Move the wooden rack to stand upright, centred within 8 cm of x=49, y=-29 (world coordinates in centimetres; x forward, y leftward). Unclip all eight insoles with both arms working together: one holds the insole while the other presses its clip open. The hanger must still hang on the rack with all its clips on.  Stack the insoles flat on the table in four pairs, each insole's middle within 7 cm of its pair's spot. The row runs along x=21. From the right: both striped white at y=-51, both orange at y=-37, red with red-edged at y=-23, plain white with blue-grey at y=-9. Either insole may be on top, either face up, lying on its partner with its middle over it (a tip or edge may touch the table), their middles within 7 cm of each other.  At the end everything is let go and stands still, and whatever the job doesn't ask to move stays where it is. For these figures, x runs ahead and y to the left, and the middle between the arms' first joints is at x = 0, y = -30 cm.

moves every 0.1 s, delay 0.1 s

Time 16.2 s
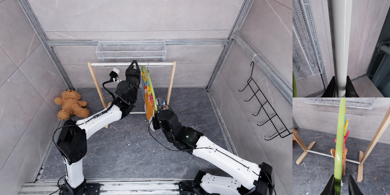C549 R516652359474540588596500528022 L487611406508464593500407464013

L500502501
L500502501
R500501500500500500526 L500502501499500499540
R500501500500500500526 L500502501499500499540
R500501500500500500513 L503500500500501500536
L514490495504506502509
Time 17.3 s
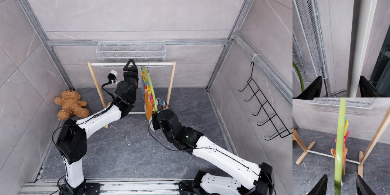C549 R516652359474540588596500528047 L483614408501468595499405468059

L505503471503503500500
L496513461501502506515
L484512456500501510515
L478500463502500508508
L474491472503500512500
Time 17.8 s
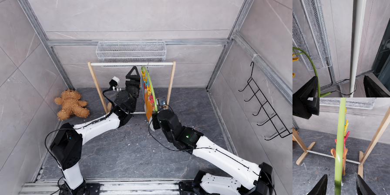C549 R516652359474540588596500528047 L486620397510469594505405468073

L474495481502501517500
L474508485499503524500
L473516488496503527500
L475523486495504529500
L479528483494506530500
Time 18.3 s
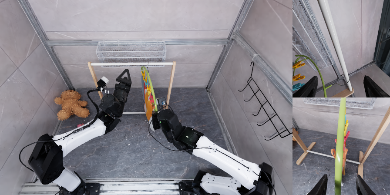C549 R516652359474540588596500528047 L476617388519469593523409465073

L481536480493507530500
L481541479493508530500
L482545477493509529500
L484549475493510528500
L490542480494508522500
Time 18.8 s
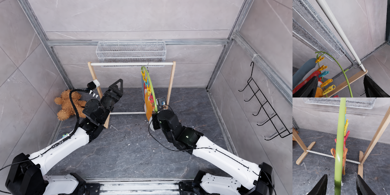C549 R516652359474540588596500528047 L467625380536482592548420465073

L494544480495509521500
L495547479496510521500
L494542483496508517500
R499497501496500499500 L497542483498510518500
R498493502493500498500 L502542483500512519500
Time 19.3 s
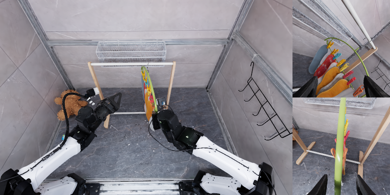C549 R516652359474540588596500528047 L465638372550495587562432461073

R496487503487501497500 L507549484502515520500
R495483504483502496500 L512551486504517520500
R497487503480502494500 L519547490507518519500
R500495500478502492500 L525543495510519517500
R503504496479501492500 L529538499513519514500
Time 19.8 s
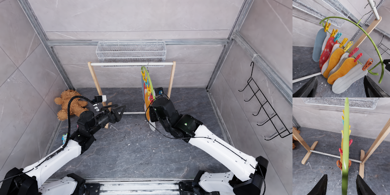C549 R512643362475550583596502527047 L469654367566506574566448446073

R505508494482501492500 L531533500516519512500
R506512493486501493500 L521519498514514507500
R506510494490501495500 L520517496516513506500
R505509496493501496500 L523517493518515505500
R504506498496501498500 L519517494515512504500
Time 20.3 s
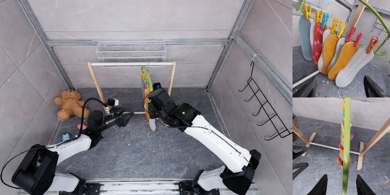C549 R513643361479563575597501526047 L479666369580508559558464427073

R502503500497501499500 L519524492514512504500
R501502501 L518520489516512503500
L516518489515511502500
L513521488513510502500
L509516488512509502500
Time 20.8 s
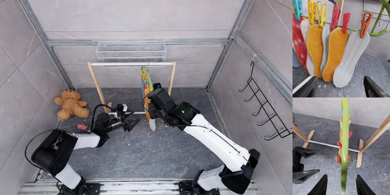C549 R513644361481566573597501525047 L488676367589505546546479413073

L507515488511508501500
L506515489509506501500
L504514490507505501500
L502511492505503501500
L500510493504502501500
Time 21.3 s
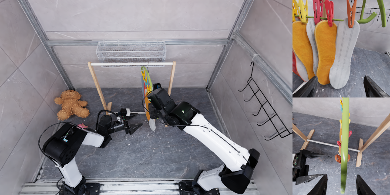C549 R513644361481566573597500525047 L492681365593502536536491407073

L500511493503502501500
L500514493502502501500
L501516493501502501500
L501515493501502501500
L499512494
